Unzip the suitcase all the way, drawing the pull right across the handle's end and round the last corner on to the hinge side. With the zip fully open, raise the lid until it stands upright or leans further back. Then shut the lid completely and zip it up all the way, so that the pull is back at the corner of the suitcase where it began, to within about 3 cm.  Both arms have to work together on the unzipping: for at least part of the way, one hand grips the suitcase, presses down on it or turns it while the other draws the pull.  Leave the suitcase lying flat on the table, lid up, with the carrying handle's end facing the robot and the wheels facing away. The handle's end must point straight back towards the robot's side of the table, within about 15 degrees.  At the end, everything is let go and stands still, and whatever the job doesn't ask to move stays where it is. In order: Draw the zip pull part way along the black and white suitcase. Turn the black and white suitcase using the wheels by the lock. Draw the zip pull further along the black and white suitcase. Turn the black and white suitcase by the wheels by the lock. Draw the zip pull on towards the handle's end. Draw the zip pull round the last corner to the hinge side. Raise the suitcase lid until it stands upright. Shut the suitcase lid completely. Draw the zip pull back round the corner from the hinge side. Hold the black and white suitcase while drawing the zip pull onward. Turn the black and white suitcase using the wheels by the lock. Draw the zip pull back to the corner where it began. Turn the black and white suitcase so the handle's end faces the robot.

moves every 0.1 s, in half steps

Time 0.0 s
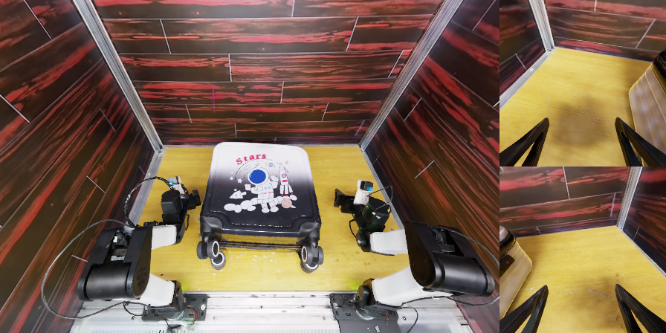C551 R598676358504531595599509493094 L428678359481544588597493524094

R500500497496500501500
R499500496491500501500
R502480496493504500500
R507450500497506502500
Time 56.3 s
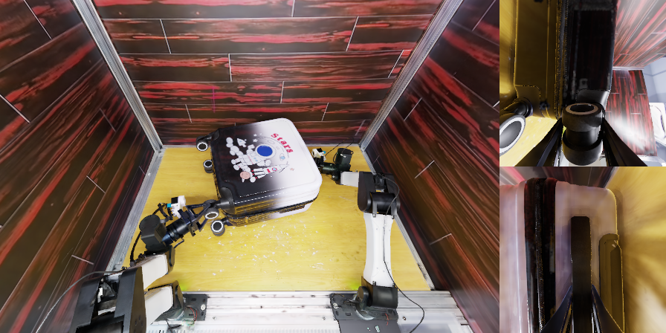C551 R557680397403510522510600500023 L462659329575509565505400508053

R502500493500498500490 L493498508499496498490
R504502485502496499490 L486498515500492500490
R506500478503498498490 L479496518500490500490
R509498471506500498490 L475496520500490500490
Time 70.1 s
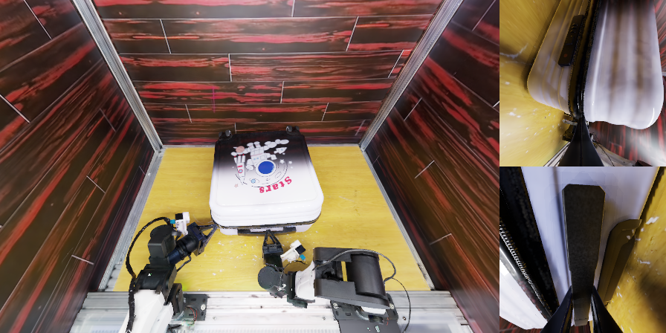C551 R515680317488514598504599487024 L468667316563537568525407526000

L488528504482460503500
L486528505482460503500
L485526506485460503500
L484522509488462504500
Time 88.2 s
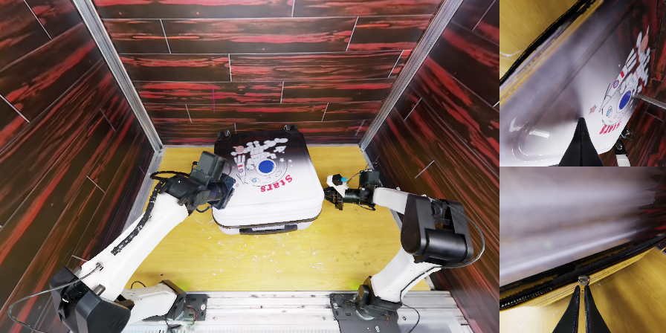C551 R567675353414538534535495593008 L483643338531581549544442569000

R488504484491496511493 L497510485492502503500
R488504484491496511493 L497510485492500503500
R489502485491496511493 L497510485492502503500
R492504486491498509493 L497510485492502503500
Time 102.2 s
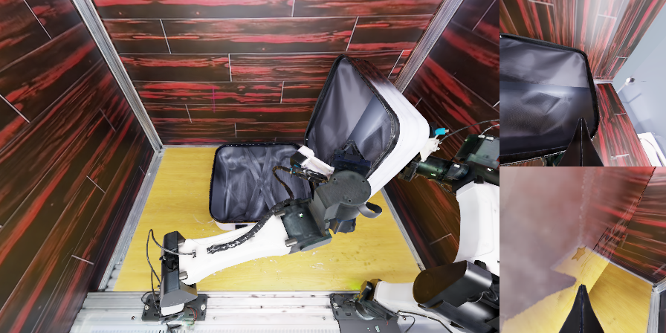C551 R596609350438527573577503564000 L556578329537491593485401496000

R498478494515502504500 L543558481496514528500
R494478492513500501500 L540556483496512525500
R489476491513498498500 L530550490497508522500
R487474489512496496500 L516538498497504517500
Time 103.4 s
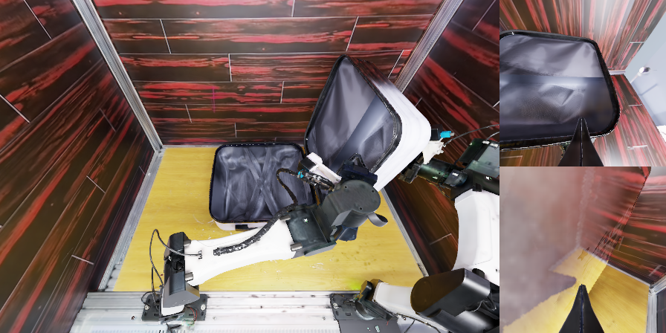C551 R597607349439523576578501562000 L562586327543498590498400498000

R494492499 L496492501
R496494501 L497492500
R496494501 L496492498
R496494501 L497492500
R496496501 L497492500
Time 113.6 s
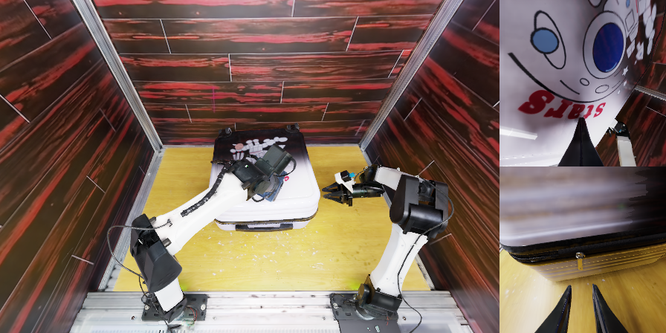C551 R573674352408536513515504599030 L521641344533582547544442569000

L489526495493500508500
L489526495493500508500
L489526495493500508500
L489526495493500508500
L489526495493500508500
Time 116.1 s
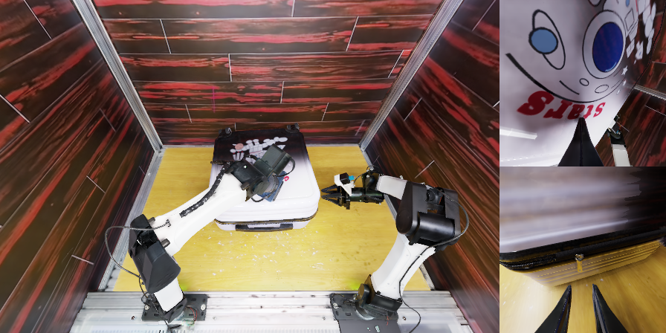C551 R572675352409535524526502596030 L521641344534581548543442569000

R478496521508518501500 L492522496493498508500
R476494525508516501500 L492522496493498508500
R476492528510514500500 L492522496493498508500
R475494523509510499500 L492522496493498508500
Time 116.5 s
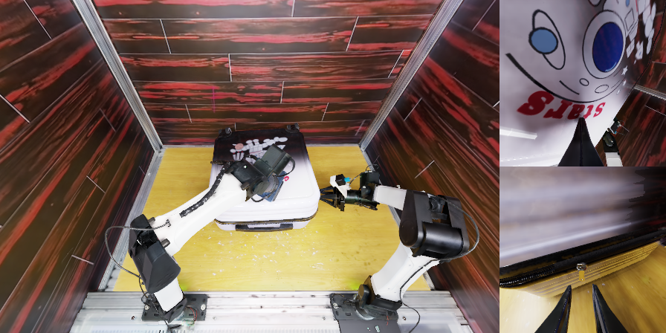C551 R568675352411534531534502594030 L521641344534581548543442569000

R475496520506508498500 L492522496493498508500
R483498517508506497500 L492522496493498508500
R489502513505504496500 L492522496493498508500
R495502511506504495500 L492522496493498508500
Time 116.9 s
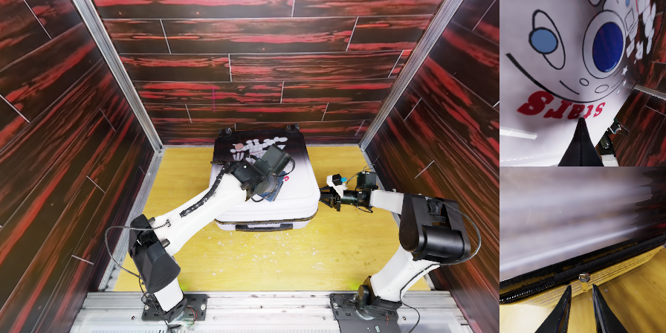C551 R564675352411532533536503593030 L521641344534581548543442569000

R498500511506502495500 L492522496493498508500
R497502510505502494500 L492522496493498508500
R497500510505502494500 L492522496493498508500
R497500510505502494500 L492522496493498508500
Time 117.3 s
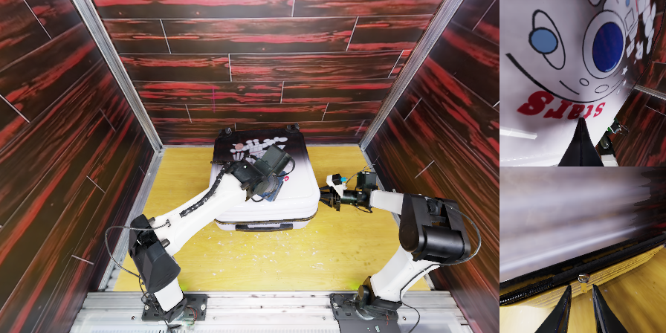C551 R564675352411532533536504593030 L521641344534581548543442569000

R499500508507500492500 L492522496493498508500
R499502508506500495500 L492522496493498508500
R499502506 L492522496493498508500
R498500504 L492522496493498508500
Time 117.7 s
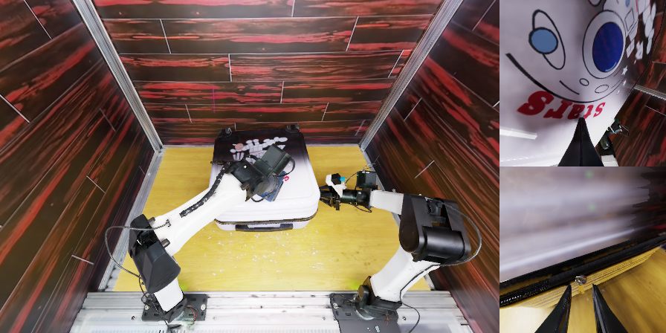C551 R564675353412533534537501593030 L521641344534581548543442569000

L492522496493498508500
L492522496493498508500
L492522496493498508500
L492522496493498508500
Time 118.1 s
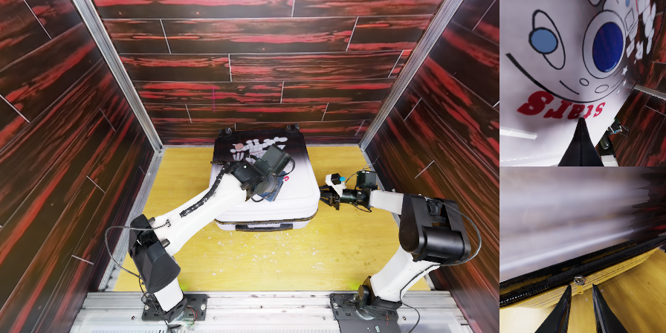C551 R564675354412534535537500593030 L521641344534581548543442569000

R499500498500500500470 L492522496493498508500
R499500498500500500470 L492522496493498508500
R502500499500500500488 L492522496493498508500
R504500502500502500493 L492522496493498508500
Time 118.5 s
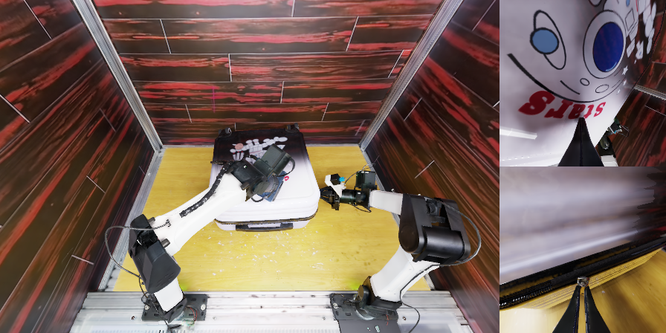C551 R563675353412533534536499593008 L521641344534581548543442569000

R504500502500502500493 L492522496493498508500
R504500502500500500493 L492522496493498508500
L492522496493498508500
L492522496493498508500
L492522496493498508500
L492522496493498508500
L492522496493498508500
L492522496493498508500
L492522496493498508500
L492522496493498508500
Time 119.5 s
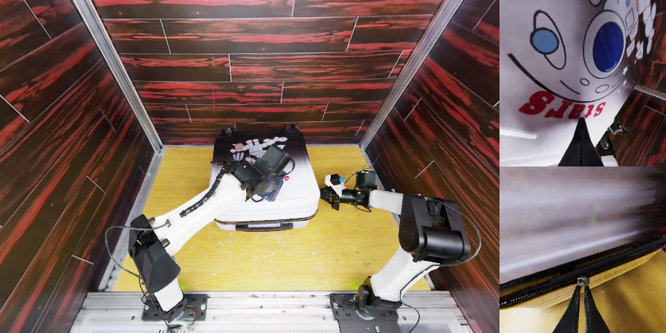C551 R563675353412534534536499593008 L521641344534581548543442569000

L492520496493498508500
L492522496493498508500
L492522496493498508500
L492522496493498508500
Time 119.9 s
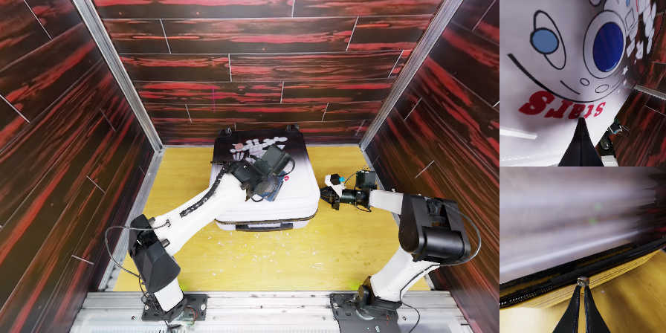C551 R563675353412534534536499593008 L521641344534581548543442569000

L492522496493498508500
R499500496498502501493 L492522496493498508500
R501500492498504501493 L492522496493498508500
R502500479498508501493 L492522496493498508500
R500500466500510500493 L492522496493498508500
R500500446499512498493 L492522496493498508500
R499500431499512498493 L492522496493498508500
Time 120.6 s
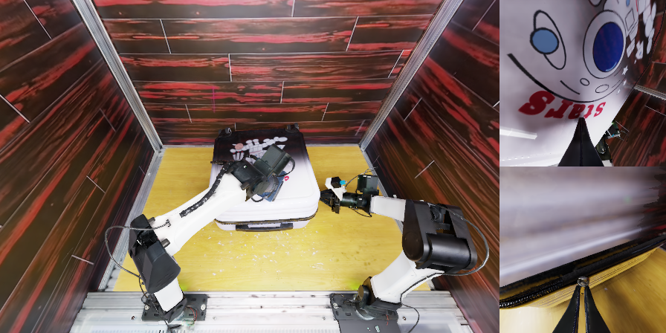C551 R563675349414534538540499592008 L521641344534581548543442569000

R499500421499514498493 L492522496493498508500
R500502418497516500493 L492522496493498508500
R498502422497522500493 L492522496493498508500
R497502428496526501493 L492522496493498508500
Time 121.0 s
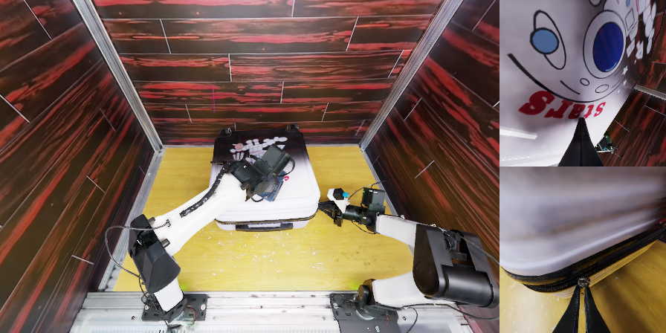C551 R563675337419536546549499587008 L521641344534581548543442569000

R492502439494532499493 L492522496493498508500
R488504449494536499493 L492522496493498508500
R486506461492538499493 L492522496493498508500
R485506469492540499493 L492520496493498508500
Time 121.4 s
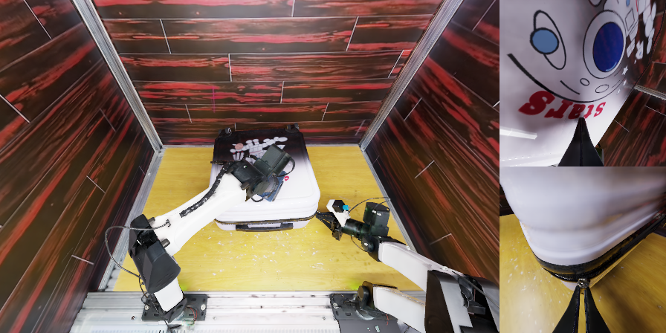C551 R561675328427538556560499580008 L521641344534581548543442569000

R485510476490540497493 L492520496495498506500
R487514482488542497493 L492520496495498506500
R491514487490544497493 L492520496495498506500
R494514492490546497493 L494520495495500506500
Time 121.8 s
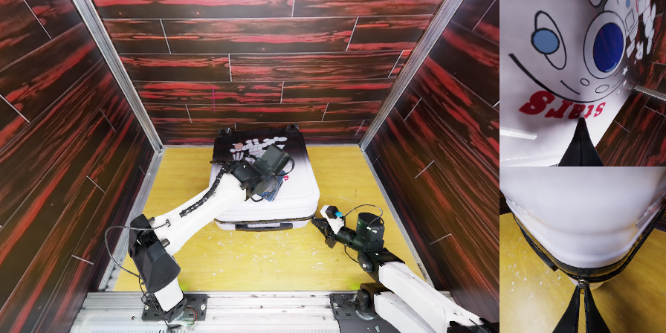C551 R555675323435542564570499572008 L521641344533581548543442569000

R498510497493548498493 L495520494495500506500
R501508502496550498493 L495520494495500506500
R500502507498548501493 L495520494495500506500
R501498512501548502493 L495520494495500506500
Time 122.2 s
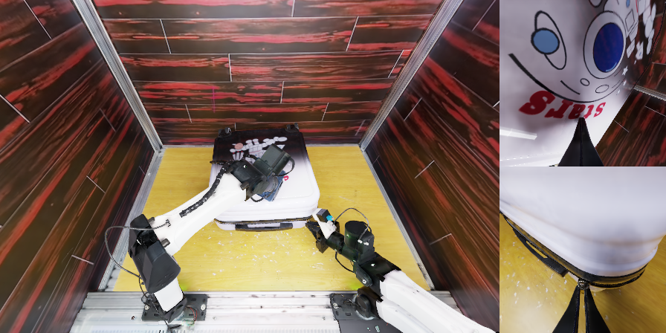C551 R550675320444545570578498563008 L521641344533581548543442569000

R497496512502544503493 L495520494495500506500
R492496513505540504493 L495520494495500506500
R490494510505534504493 L495520494495500506500
R487492509505528504493 L495520494495500506500
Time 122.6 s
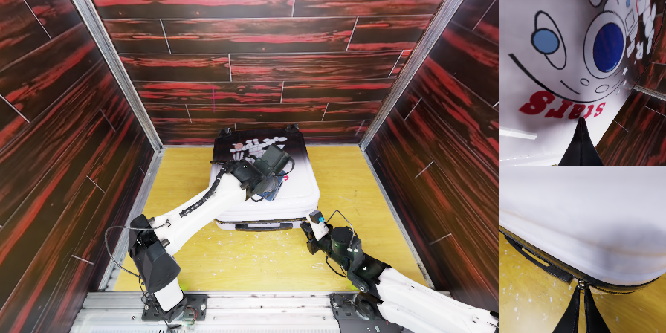C551 R545675320452545575584498555008 L521641344533581548543442569000

R494496505504520502493 L495520494495500506500
R497504502502514499493 L495520494495500506500
R505504504502512499493 L495520494495500506500
R507504502502508499493 L495520494495500506500
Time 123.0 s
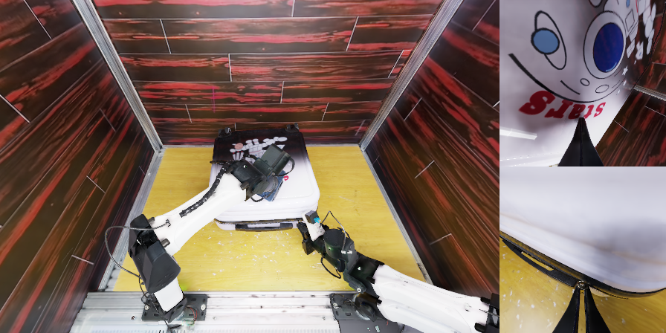C551 R542675320455545577586498551008 L521641344533581548543442569000

R510502503502508499493 L495520494495500506500
R511504502502508499493 L495520494495500506500
R511504502502508499493 L495520494495500506500
R511504502502508499493 L495520494495500506500
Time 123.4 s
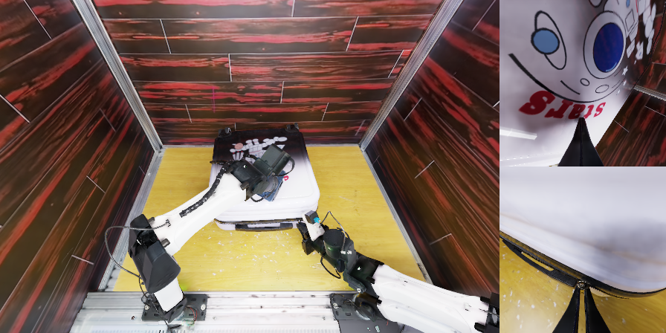C551 R542675320455545577586498551008 L521641344533581548543442569000

R511504502502506499493 L495520494495500506500
R511504502502506499493 L495520494495500506500
R511504502502506499493 L495520494495500506500
R511504502502506499493 L495520494495500506500
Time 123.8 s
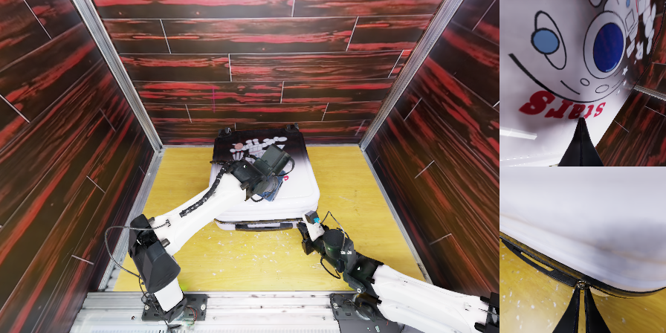C551 R542675320456545578587498550008 L521641344533581548543442569000

R510504503 L495520494495500506500
R508504501 L495520494495500506500
R508504501 L495520494495500506500
R508504501 L495520494495500506500
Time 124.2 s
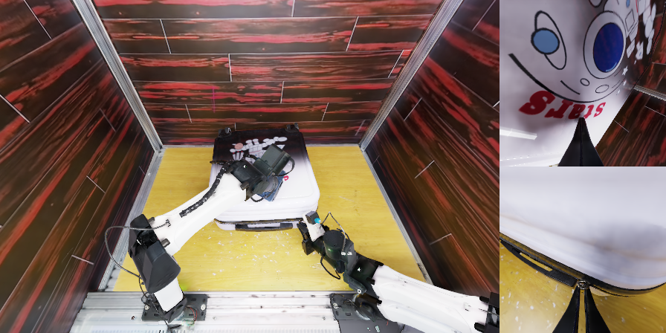C551 R542675320457544579587498549008 L521641344533581548543442569000

R506504501 L495520494495500506500
R504504502 L495520494495500506500
R503504500 L495520494495500506500
R503504500 L495520494495500506500
R502504499 L495520494495500506500
R503504500 L495520494495500506500
R503504500 L495520494495500506500
L495520494495500506500
L495520494495500506500
L495520494495500506500
L495520494495500506500
L495520494495500506500
R498500501500502500493 L495520494495500506500
R495496504501504502493 L495520494495500506500
R489492505504508502493 L495520494495500506500
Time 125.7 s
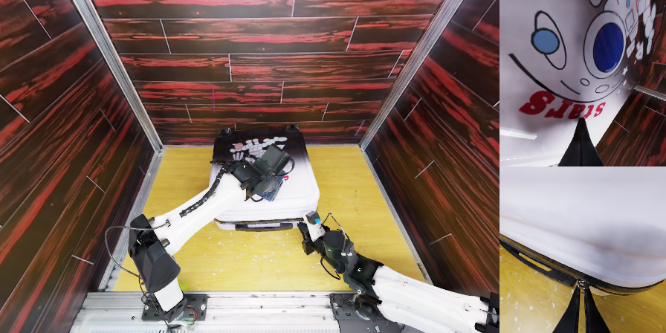C551 R543675320458544579588498548008 L521641344533581548543442569000

R483486507506512505493 L495520494495500506500
R473486507508512507493 L495520494495500506500
R464484509508512507493 L495520494495500506500
R459484508508510507493 L495520494495500506500
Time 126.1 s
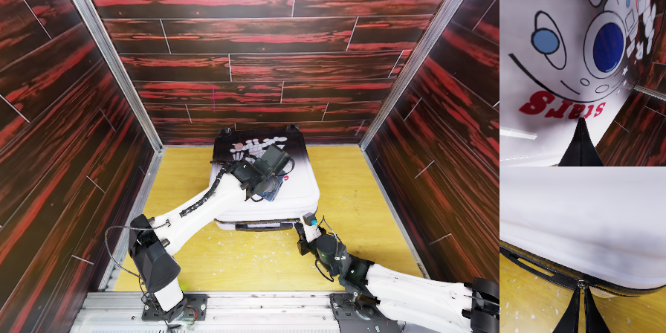C551 R539675320462541583591498542008 L521641344533581548543442569000

R453484507506508505493 L495520494495500506500
R446486505505506506493 L495520494495500506500
R441486504505506506493 L495520494495500506500
R435486503506504505493 L495520494495500506500
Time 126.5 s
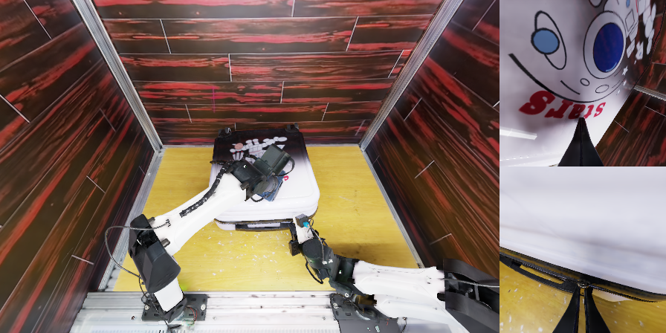C551 R534675320467539586593498536008 L521641344533581548543442569000

R431486504506504505493 L495520494495500506500
R427490501505502504493 L495520494495500506500
R423494499503500500493 L497520492495500506500
R416496497503500500493 L497520492495500506500
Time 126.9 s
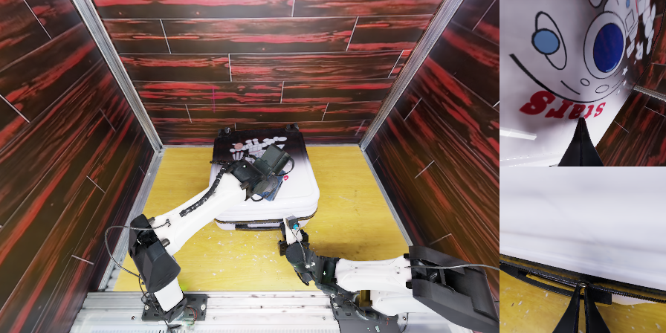C551 R527675320473535590596498529008 L521641345533581548543442569000

R410498496502498499493 L497520492495500506500
R402498495503498498493 L497520492493500508500
R394498493502496496493 L497520492493500508500
R388498493502492496493 L497520492495500506500
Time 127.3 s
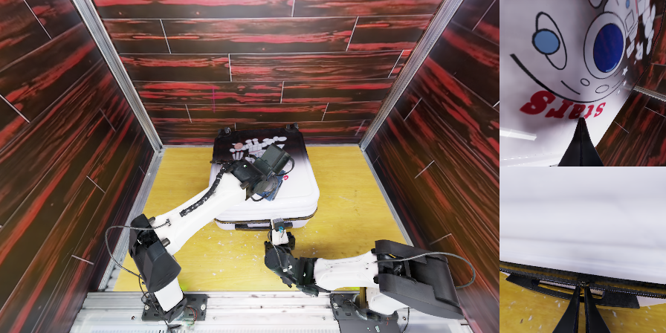C551 R516675320482530594598498519008 L520641345533581548543442569000

R385498492499490496493 L497520490495500506500
R382498492499488496493 L497520490495500506500
R379498490498488497493 L497520490495500506500
R377498491498486497493 L497520490495500506500
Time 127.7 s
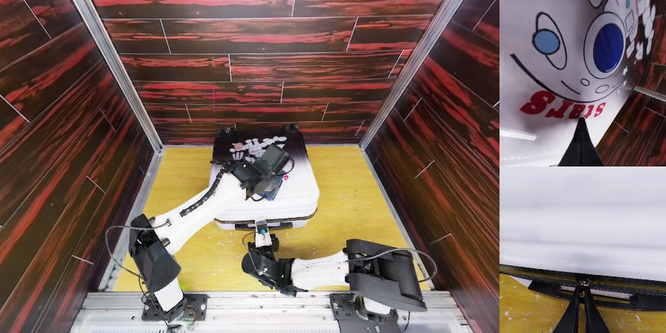C551 R503675320487527595599497514008 L520641345533581548543442569000

R379498490496486495493 L497520490495500506500
R380498491496486495493 L497520490495500506500
R379498490495486496493 L497520490495500506500
R384496491493484498493 L497520490495500506500
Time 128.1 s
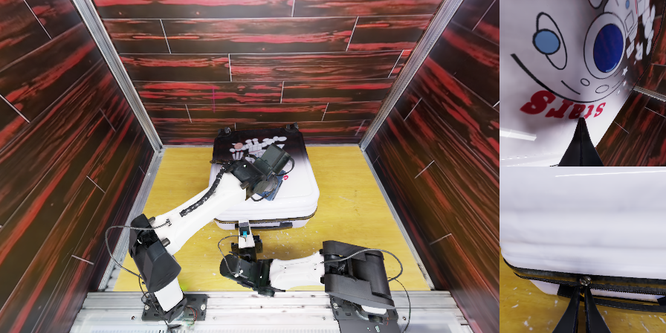C551 R491675320491524597599496510008 L520641345533581548543442569000

R394496491493482498493 L497520490494502505500
R410496492492480499493 L497520490494502505500
R420494492493480500493 L497520490494502505500
R434496491492480499493 L497520490494502505500
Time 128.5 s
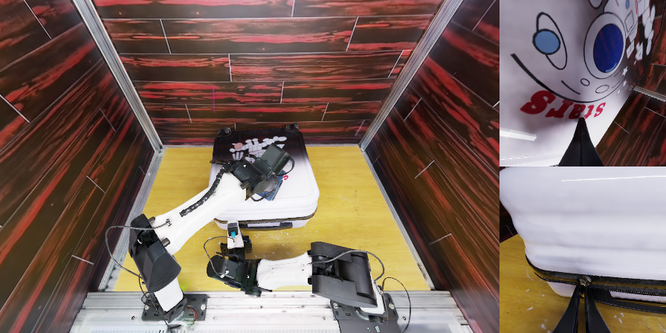C551 R483675319491524597599496511008 L520641345533581548543442569000

R442496492493480500493 L497520490494502505500
R451496494492480499493 L497520490494502505500
R451496494492480499493 L497520490494502505500
R452496493492480499493 L497520490494502505500
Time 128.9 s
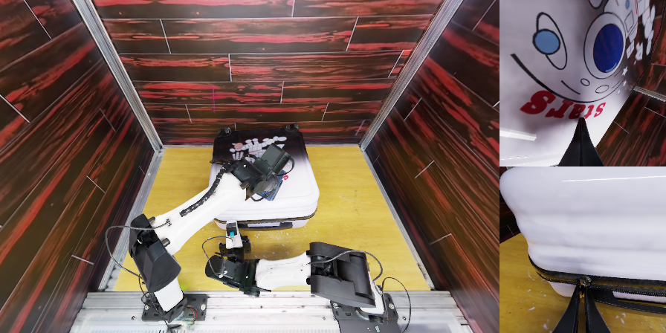C551 R482675319490524597599496511008 L520641345533581548543442569000

R451496491492480499493 L497520490494502505500
R455496493493482500493 L497520490494502505500
R466496495494484499493 L497520490494502505500
R472496496496486501493 L500520490494502505500
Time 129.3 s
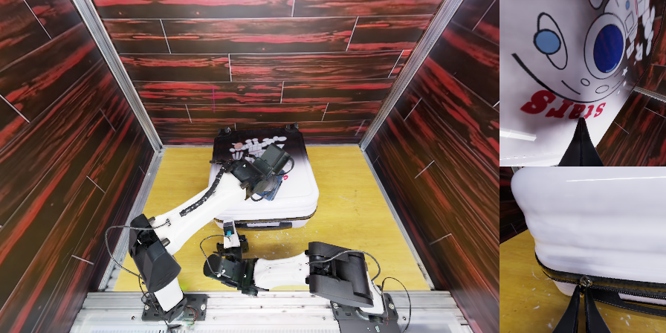C551 R480675319488525596599496514008 L520641345532581548543442569000

R475496496496488501493 L500520490494502505500
R479496495496490501493 L502520489494502505500
R481496494497492502493 L503520488494502505500
R485496493497494502493 L503520488494502505500
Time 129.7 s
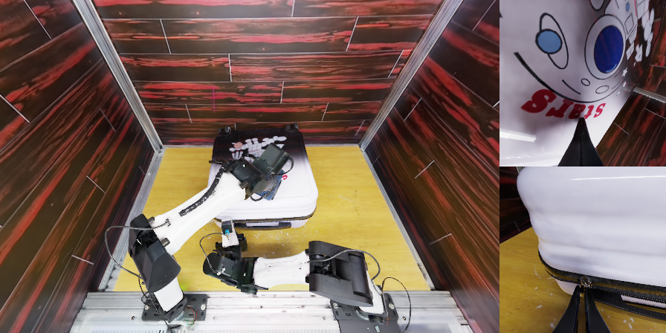C551 R479675320486527595599495516008 L519641345532581549543442569000

R490496493 L505520486494502505500
R491496494 L505520486494504505500
R492496493 L505520486494504505500
R492496493 L505522486494504505500
R492496493 L505522486494504505500
R494496495 L505520486494504505500
R494496495 L505522486494504505500
R494496495 L505520486494504505500
R494496495 L505520486494504505500
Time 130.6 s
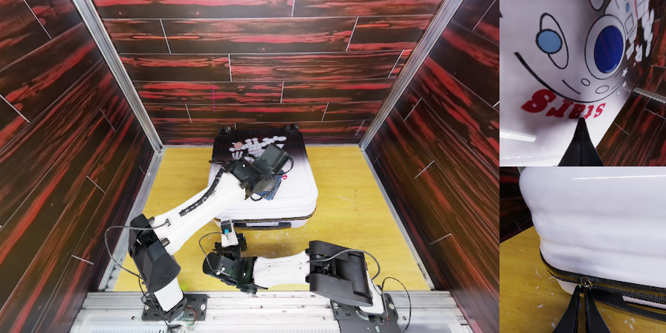C551 R478675320485527595598495517008 L519641345532581549543442569000

R495496494 L505520486494504505500
R495496494 L505520486494504505500
R496496495 L505520486494504505500
R496496495 L505520486494504505500
R496496495 L505520486494504505500
R496496495 L505522486494502505500
R496496495 L505522486494504505500
R496496495 L505520486494504505500
R496496495 L505520486494504505500
R498496497501498504523 L505522486494504505500
R499496498501498504523 L505520486494504505500
R506496501502502506518 L505520486494504505500
R529498513505516506500 L506520488494504505500
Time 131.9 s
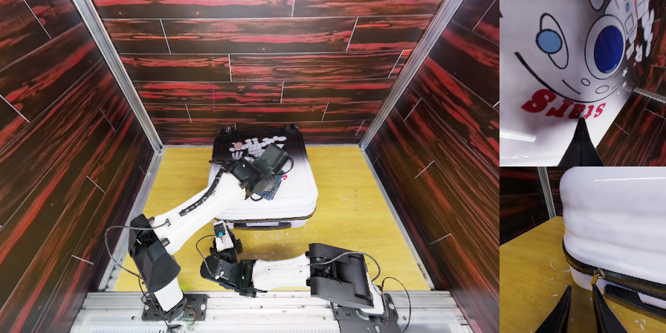C551 R472675316475530592596494528030 L519641345531582549543442569000

R547498517506524505500 L505520486494504505500
R558498515508530507500 L505520486494504505500
R562498497506532515500 L506520488494504505500
R566494482503534525500 L505520486494504505500
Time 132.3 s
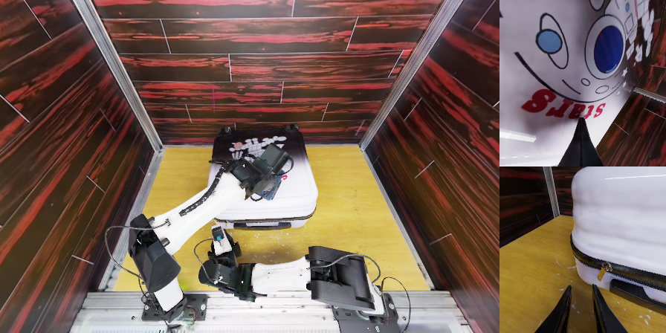C551 R470676311471532590595497531030 L519641345531582549543442569000

R583500491494538556500 L505520486494504505500
R601510510485544585500 L505520486494504505500
R618518535477548601511 L505520486494504505500
R610518546471546610511 L505520486494504505500
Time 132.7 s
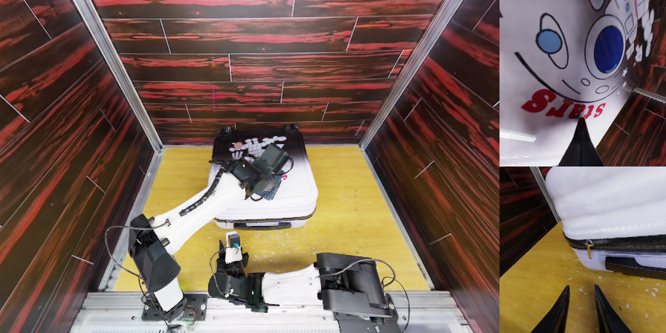C551 R476677305465532588592529525038 L519641345531582549543442569000

R609504551471548616516 L505520486494504505500
R612492559470550621510 L505520486494504505500
R626488557475558622507 L505520486494504505500
R638492553480566621500 L505520486494504505500
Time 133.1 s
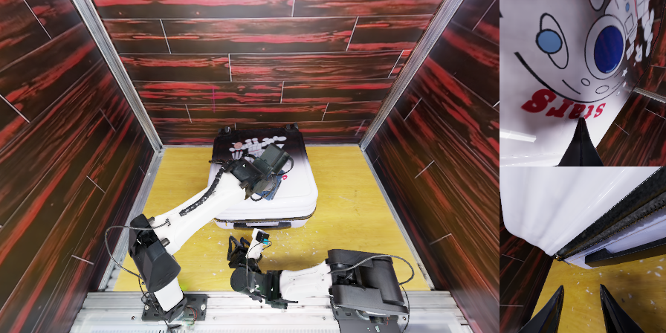C551 R485676308460530586572569510051 L519641345531582549543442569000

R649504547488574615500 L505520486494504505500
R662512545493580612500 L505520486494504505500
R661518544498580596500 L505522486494504505500
R657530539502576580500 L504522485492504506500
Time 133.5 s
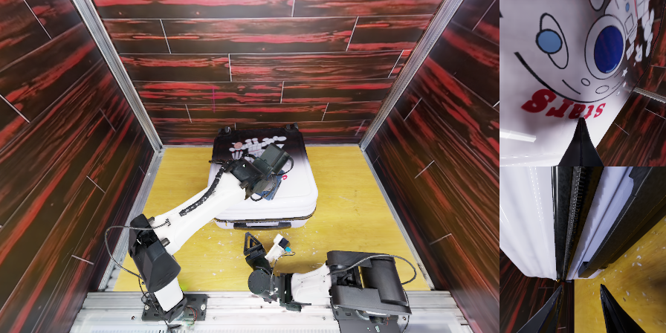C551 R498675310466519592526596490051 L519641345531582549543442569000

R636536534503566555500 L500518483490504507500
R624540531503556535500 L497512480489504508500
R604530528506546518500 L499486481490502507500
R593528526505540506500 L499458486494500505500
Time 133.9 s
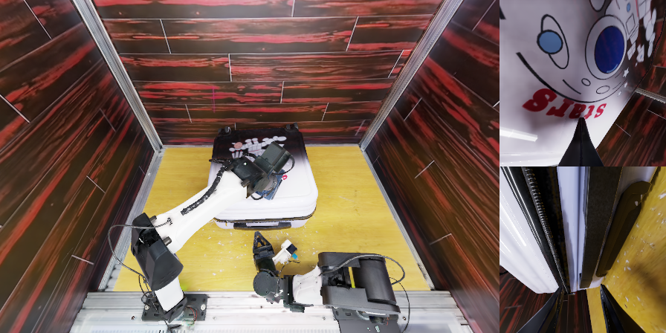C551 R504677311473515595507599486051 L519641345530583547544444570000

R588528525504536499500 L496436481506496495500
R585526525505536496500 L493412480523490483500
R585526525504534495500 L487410465538488474500
R585526525504534495500 L480408453551486468500
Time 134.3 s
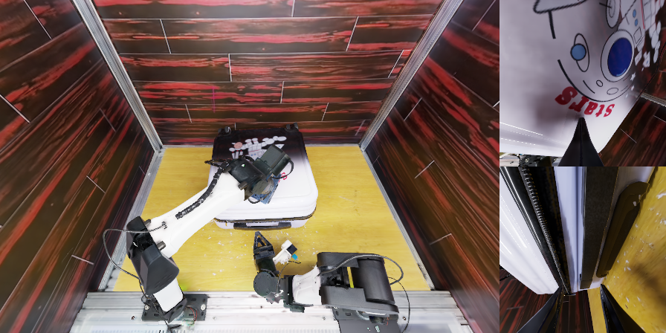C551 R504677312474515595506599486051 L515641341523585546544448573000

R585526525504534495500 L484416437558490465500
R575522522504532495500 L491424437561490461500
R560514518505528496500 L498442437558492460500
R543502511506522501500 L499462434555494460500
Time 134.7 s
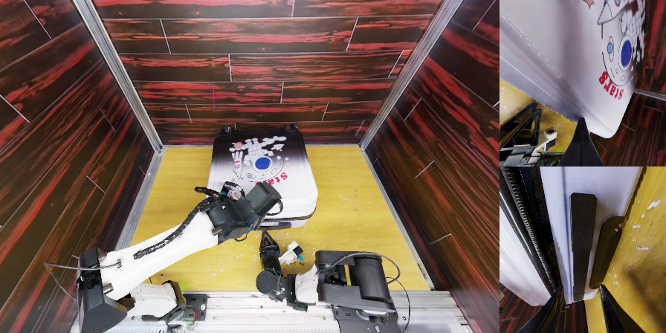C551 R512680314483515597507599486051 L507644324525574562543434561000

R528496504506516501500 L495482446551492458500
R517494503503510500500 L491486460551488451500
R510496503503506500500 L485478486551480441500
R504496502 L478476501552476435500
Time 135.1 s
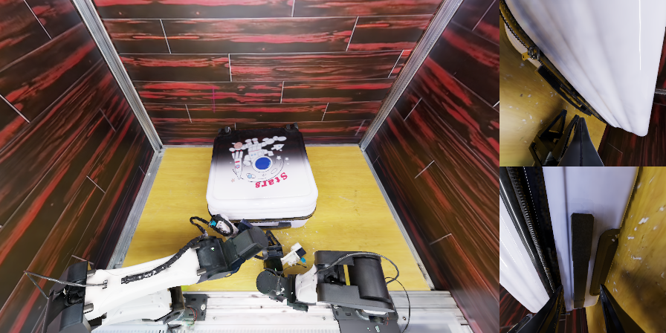C551 R515680314488514598506599487051 L497662313524566572543427553000

L470480517549472435500
L466484525549468435500
L475472530544472438500
L487462529540476443500
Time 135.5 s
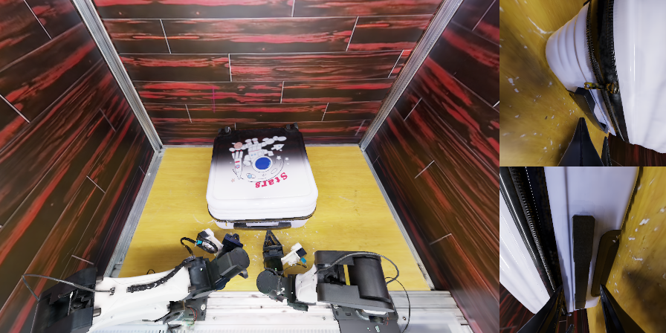C551 R515680314489513598505599487051 L485678312518555581534419548000

L507440527533482446500
L519434526527488453500
L529428523523492456500
L533428521521494460500
